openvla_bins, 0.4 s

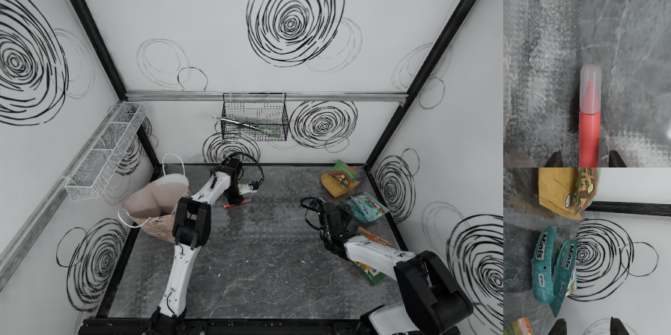R 365 164 854, 61 -32 73, 20 -82 -53, 31. L -68 153 1025, 15 54 83, 32 77 -56, 34. Camera 892, 1 -67 -74

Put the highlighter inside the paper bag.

128 128 128 128 128 128 84 129 132 133 127 129 128 79
